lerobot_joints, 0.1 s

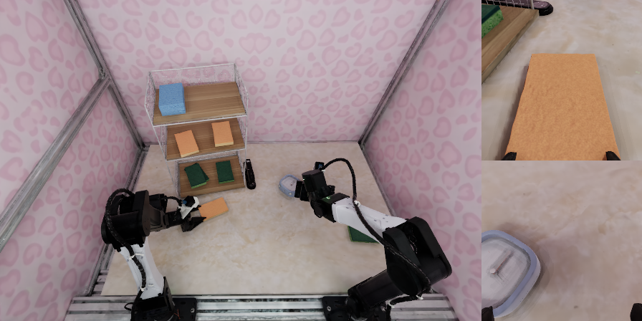R joints 22 89 50 -7 27 23, 398 -226 112, 73 -18 -66, -21 -98 4, 92. L joints 12 114 39 14 64 59, 343 221 12, 39 -84 -39, -91 -42 1, 55. Camera -113 57 894, 64 0 -77, -1 -100 -1
{"right_j1.pos": 22.1, "right_j2.pos": 89.1, "right_j3.pos": 49.9, "right_j4.pos": -7.1, "right_j5.pos": 26.7, "right_j6.pos": 22.8, "right_grip.pos": 99, "left_j1.pos": 11.7, "left_j2.pos": 113.9, "left_j3.pos": 38.5, "left_j4.pos": 14.2, "left_j5.pos": 64.0, "left_j6.pos": 58.6, "left_grip.pos": 59}

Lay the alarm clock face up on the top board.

{"right_j1.pos": 15.7, "right_j2.pos": 84.7, "right_j3.pos": 48.4, "right_j4.pos": -1.2, "right_j5.pos": 14.4, "right_j6.pos": 10.7, "right_grip.pos": 100, "left_j1.pos": 11.8, "left_j2.pos": 111.1, "left_j3.pos": 39.4, "left_j4.pos": 9.8, "left_j5.pos": 63.8, "left_j6.pos": 59.4, "left_grip.pos": 15}
